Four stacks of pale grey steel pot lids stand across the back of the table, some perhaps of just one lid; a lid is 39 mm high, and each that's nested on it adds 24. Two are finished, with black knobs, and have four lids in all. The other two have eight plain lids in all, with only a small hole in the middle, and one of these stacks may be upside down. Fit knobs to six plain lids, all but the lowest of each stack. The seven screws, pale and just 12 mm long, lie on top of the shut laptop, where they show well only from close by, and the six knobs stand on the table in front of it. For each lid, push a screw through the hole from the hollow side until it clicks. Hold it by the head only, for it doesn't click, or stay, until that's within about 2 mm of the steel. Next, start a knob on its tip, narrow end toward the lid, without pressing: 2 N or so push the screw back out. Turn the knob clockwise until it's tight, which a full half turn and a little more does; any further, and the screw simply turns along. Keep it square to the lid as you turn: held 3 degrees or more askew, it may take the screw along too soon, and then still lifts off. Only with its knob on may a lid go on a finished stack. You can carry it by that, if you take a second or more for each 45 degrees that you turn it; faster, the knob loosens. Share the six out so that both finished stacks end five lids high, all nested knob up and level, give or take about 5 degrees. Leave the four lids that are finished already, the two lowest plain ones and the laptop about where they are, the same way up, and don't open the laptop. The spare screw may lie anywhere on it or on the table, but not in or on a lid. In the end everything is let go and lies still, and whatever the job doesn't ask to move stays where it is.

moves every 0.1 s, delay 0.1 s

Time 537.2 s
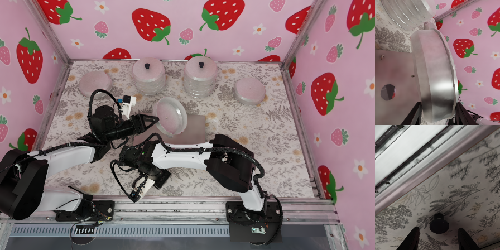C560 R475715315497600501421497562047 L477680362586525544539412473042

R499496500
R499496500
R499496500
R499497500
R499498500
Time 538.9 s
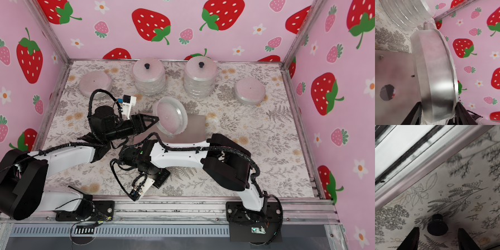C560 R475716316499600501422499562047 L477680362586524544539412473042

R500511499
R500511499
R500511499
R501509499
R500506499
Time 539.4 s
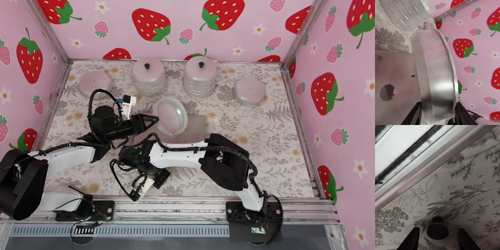C560 R475718316500600500422500562047 L477680362586524544539412473042

R499502499
hold
hold
hold
R499500500500500500468
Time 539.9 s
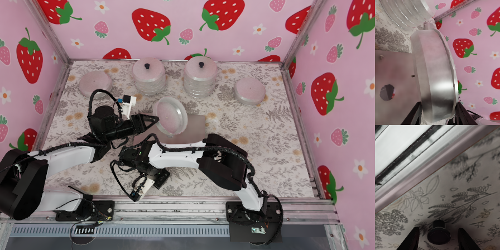C560 R475719316501600500422501562047 L477680362586524544539412473042

R500500500500500500468 L499501500
R500500500500500500483 L498501502501498501490
R500500500500500500493 L498502503502497502490
R500500500500500500493 L498503504510498507490
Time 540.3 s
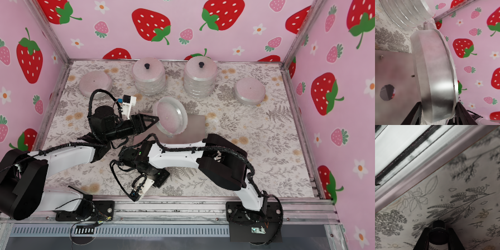C560 R475719316501600500422501562023 L477680362586525544539412473042

R501500500500500500493 L498504504518499512490
R501499500 L500505503528501519490
R501497500500500500504 L503506501536503524490
R503487499501500502490 L503507499540505528490
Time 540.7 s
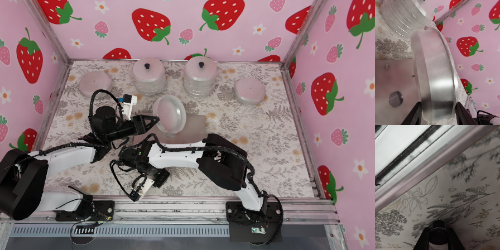C560 R475719316501600500422501562023 L477680363584525547547423457042

R506477499 L502508499543505530490
R517459499502500504504 L501510499543505532490
R528442498502499504500 L500511498544506533490
R546428497502498504500 L500512497543506534490
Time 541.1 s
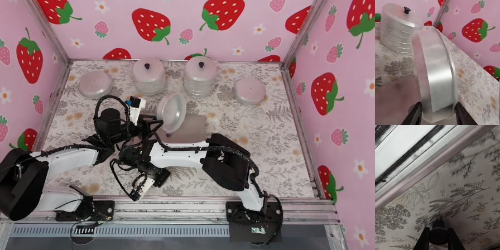C560 R476714316499600501422498562023 L480681362582526551557461428042

R561426498501497501490 L499513497543506534490
R570430502501496498490 L499513497543506535490
R571433505501495497504 L499513497542507535490
R566437514501493498500 L499513498542507536490
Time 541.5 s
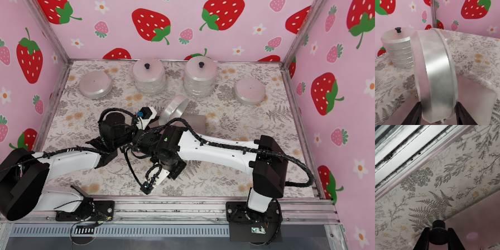C560 R489689317491599504422490561023 L482682361579527555554512416042

R559436522503492501500 L499514498541507536490
R543441542507490505490 L499515497540507537490
R531448555511488508490 L499515497539507537490
R514468571514487507504 L498514497539507537490
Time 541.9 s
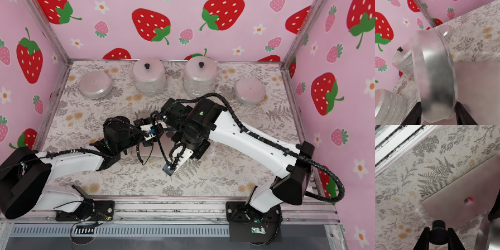C560 R505670329486599510421483559023 L485684359576528558534560427042

R500485580515486505500 L498515497539507537490
R485510577513486501500 L498515497538507538490
R475524573512487501490 L498515497538507538490
R476530553509490501490 L498514497536507537490
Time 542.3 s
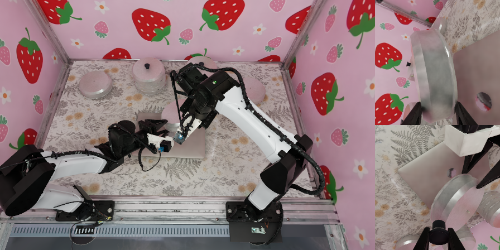C560 R507667353483596520418475551023 L487686358573530561501590455042

R479528539508492502504 L498514497535507536490
R487522522505495502500 L498515494527507530490
R494523511502497501500 L498516492519508524490
R500519503500498499490 L496514493511505516490
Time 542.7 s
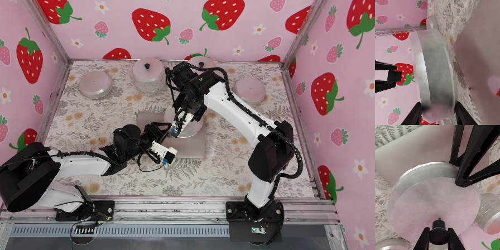C560 R502676364481596523415473544023 L489688357571530564470595488042

R504515498498499498490 L495513495505502510490
R504508498498499499504 L494513496501500506490
R503506498 L495512496499499504490
R503506499 L495511496498499503490
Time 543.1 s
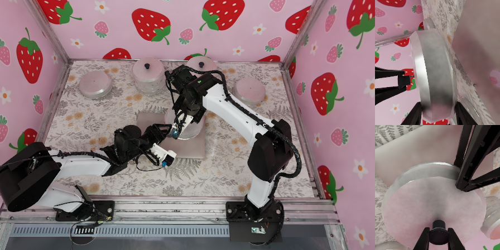C560 R502679364482596522414474544023 L489689357571531563461592498042

R503506499499500499490 L495511496498498502490
R503506499 L495511496498498502490
R503506499499500499504 L496508498
R502504499 L498503500
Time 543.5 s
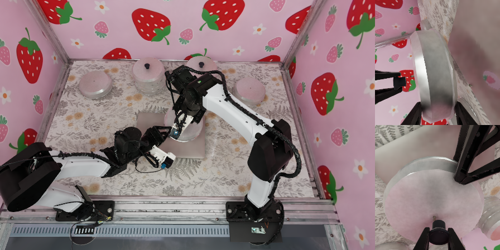C560 R502680364482596522414474544023 L488691355570533563459591497042

R501502500
R500501500500499500490
hold
R500500500500500500504
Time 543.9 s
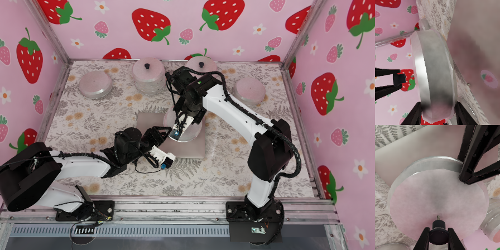C560 R503681364483596521414475544023 L488692355569534564459591497042

hold
R500500501
R500501501500500500490
R501503502499501499490
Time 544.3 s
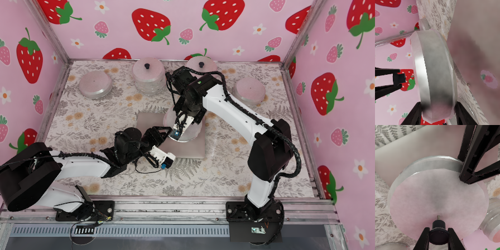C560 R503681364483596521413475543023 L488692355569534564459591496042

R501504503499501499504
R501504503
R500501503
R499500502500500500490
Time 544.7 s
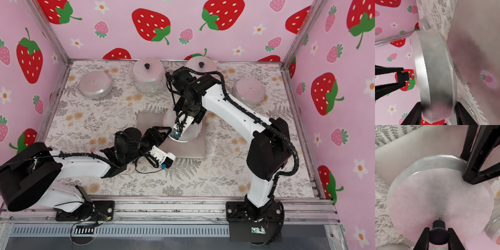C560 R503683365484597520414476544023 L488692355569534564459591496042

R499501502
R498502502500500500504
R498501502
R499501501
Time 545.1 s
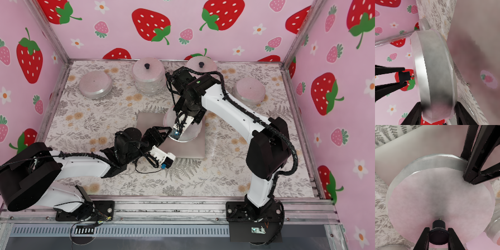C560 R503683365484597520414477544023 L488692355569534564459591496042

R499501501499500500490
hold
R500500500499500500504
hold
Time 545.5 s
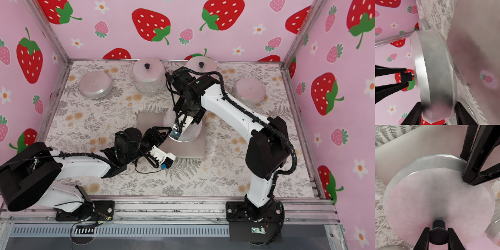C560 R503684365484597519414477545023 L488692355569534564459591496042

R500497500
R500497500500500500490
R500497500
R500498501501500500504
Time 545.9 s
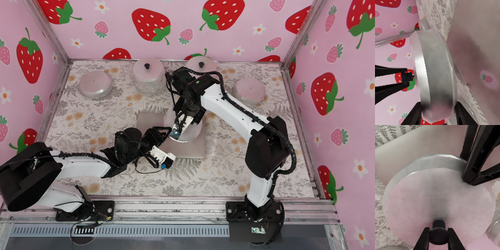C560 R503684365484597519414477545023 L488692355569534564459591496042

hold
hold
R501499500500500499490
R500499500
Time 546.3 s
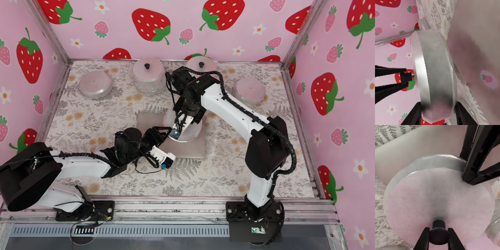C560 R503684365484597519414477545023 L488692355569534564459591496042

R500500500500500499504
R500502500499501499500
R500503500499503500500
R500503501497512502490
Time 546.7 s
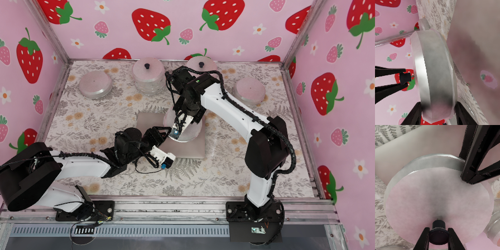C560 R503683365484597519414477545023 L488692355569534564459591496042

R500502501496520504490
R501502500494530505504
R501502500493536507500
R501502500492546509500
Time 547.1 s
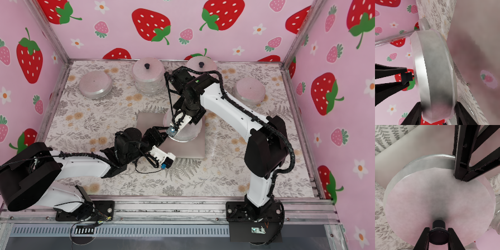C560 R503684365484597519423476559023 L488692355569534564459591496042

R501503500490553510490
R501503500489563512490
R501503500487569513504
R501503500487573514500
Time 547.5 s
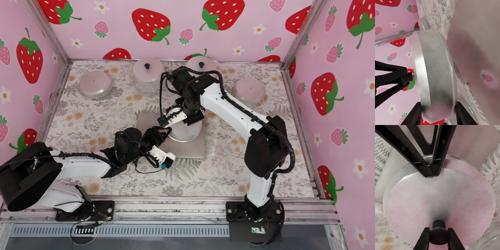C560 R503684365484597518463477590023 L488692355569534564459591496042

R501503499486575515500
R501503500486576515490
R501503500486577515490
R500504499486577515504
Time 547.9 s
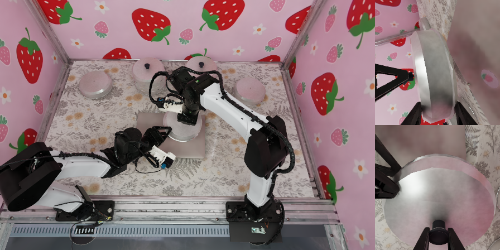C560 R503684365484597518531488594023 L488692356569533564459591496042

R500504499486578515500
R500504499486578515500
R500504500487578515490 L499502499
R500504500487577515490
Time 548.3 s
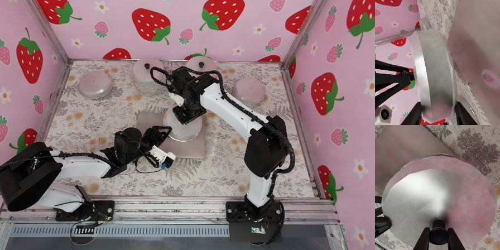C560 R503684365483597518587506550023 L488691356569533564460591497042

R500503500487577515504 L499502499
R499503500487577515500
R500502500487577514500
R500502501488577514490
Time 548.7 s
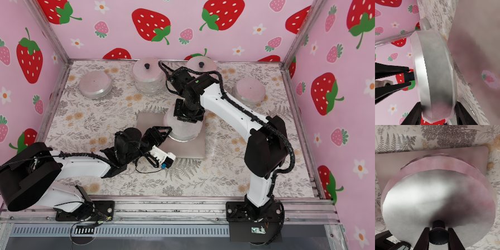C560 R503684365483597517596521479023 L488692355570533564460591497042

R500502501488577514490
R500502501488573513504
R501502502489570512500
R501502502492552509500
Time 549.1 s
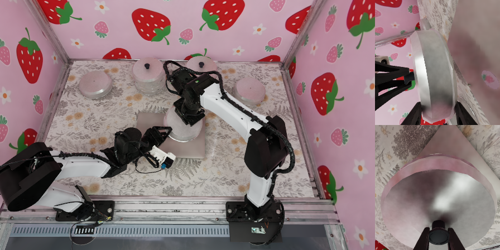C560 R502684365483597518555524420023 L488692355570533564460591497042

R501501501495536506490
R502499501498521503490
R502497500500512501504
R502496500500507500500
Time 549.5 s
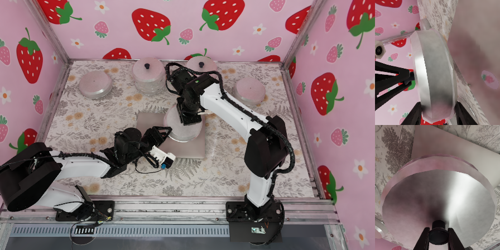C560 R502684365483597518524522405023 L488692355570533564460591497042

R503495500501504499500
R503495500501503499490
R502495501502503499490
R502495501502502499504
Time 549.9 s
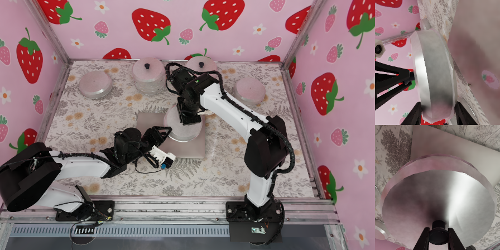C560 R502684365483597518521521405023 L488691355570533564460592497042

R502495501502502499500
R502495501502502499490
R502496501
R503496502502502499504
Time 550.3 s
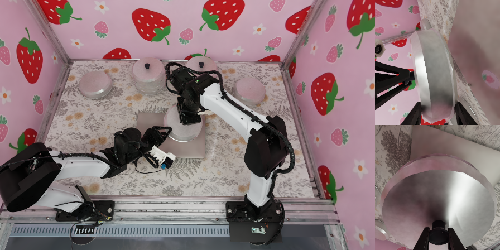C560 R502684365483597518520521404023 L488691355570533564460592497042

R503496502 L500502500
R502496502502501499490 L500502500
R502497501 L500502500
R501497501501500500504 L500502500
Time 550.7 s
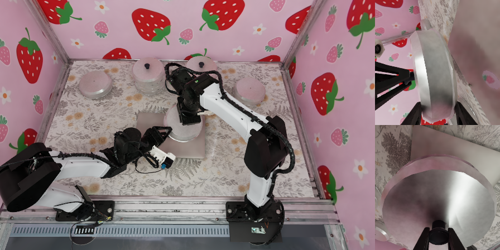C560 R502684365484597518519521404023 L488691355570532563460592497042

R501497501 L500502500
R501497501501500501490 L500503500
R501497501 L500503500
R500498501501500501504 L500503500
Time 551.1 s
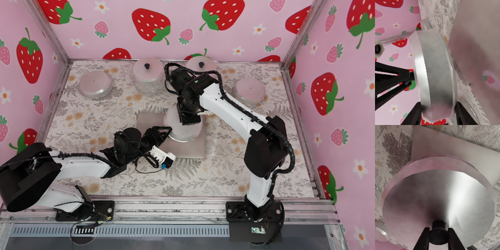C560 R502684365484597519519522404023 L488691355570532563460592497042

R500498501 L499502500
R501498500501500501490 L499502500
R501498500 L499502500
R501498500500500500504 L500503500
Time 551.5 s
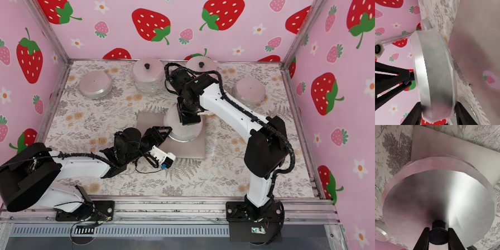C560 R502683365484597519519522404023 L488691355570532564460592497042

L499503500
R501500499500500500490 L499504500
L499504500
R501500500500500500504 L500504499
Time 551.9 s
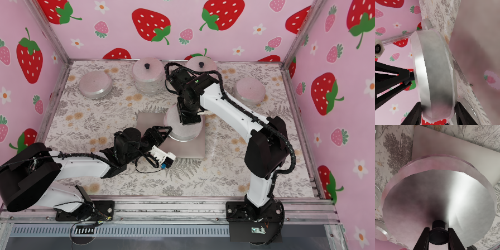C560 R503683365484597519519522404023 L488691355570532564461592498042

L500504499
R501501499500500500490 L499504500
R501501499500500500517 L499504500
R500501499500500500518 L499504500
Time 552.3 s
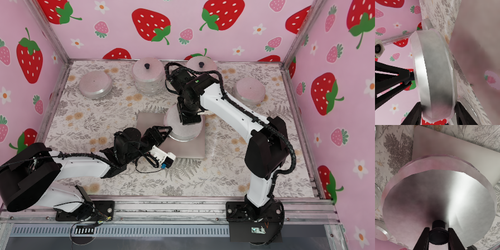C560 R503683365484597519519522404025 L488691355570532563461592498042

R499501500500500500513 L499503500
R497506499 L503488502503501496490
R496509498497499499500 L506478504506501492490
R496509498497499499500 L507477504506501492490
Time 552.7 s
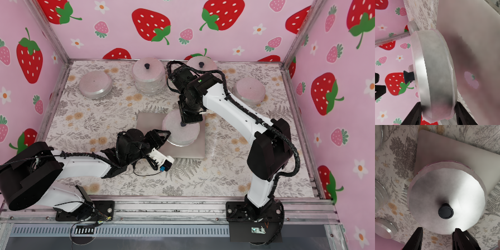C560 R504681365484596522518525405039 L486698354566542562453588491042

R497509497496499499500 L507477504506501492490
R499510496496499498500 L506479503506501493490
R501506493495499498500 L505483502504501494490
R502501491495499498500 L504489500502502496490
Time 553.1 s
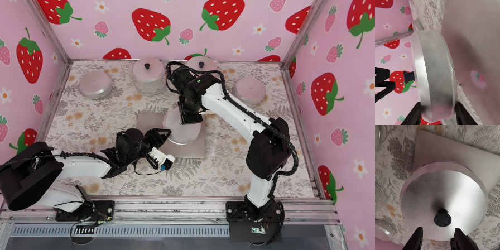C560 R504682365485597521518523404039 L487695355568537563456590494042

R501491491497496501500 L502496500499502499490
R499481492499493503500 L500502500497502501490
R498473495507480506490 L492498514495498501490
R499468498514469509490 L486492526494495500490
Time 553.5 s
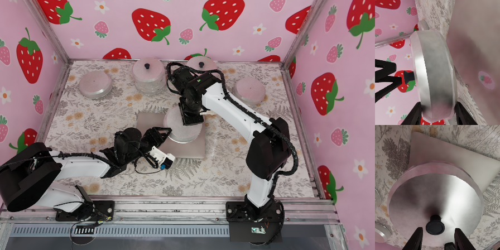C560 R505681363485597518522521405037 L487693355570535562459591495042

R507473495520457507494 L478482546494489498490
R512481494524449505500 L474476556494486495490
R513491492527443501500 L470478562493484494490
R512496493530441499500 L469485564492483494490
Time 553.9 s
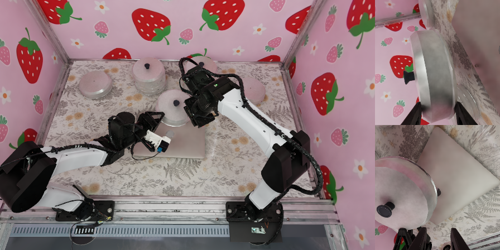C560 R510676360474593525553535423030 L480684371563532571464593489042

R511498494533440497500 L467496565490483495490
R511498495536440496500 L465502566490482496490
R510499496539441494500 L464504567491481495490
R510501496541442493500 L464505568492480494490
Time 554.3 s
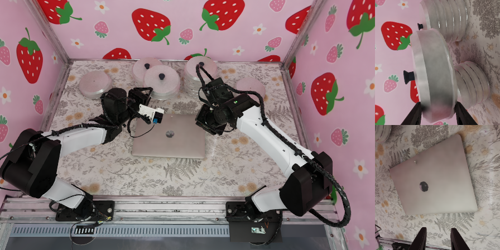C560 R518679355465589530585544471030 L469678394549530582474595480042

R509504496543443492500 L465508566493481493490
R509505497544444491500 L465511564494481493490
R509509497544447489500 L474513550495486493490
R509510497543449488500 L483513537495490494490
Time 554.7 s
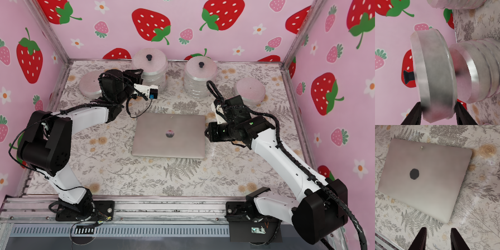C560 R526685350458582538590532529030 L459677416536529589485596474042

R508510497534459488500 L492512519495495496490
R507509497526468489500 L497508510496497498490
R500501501518478493500 L498508505497497499490
R496496503513485498500 L498509505497498500490
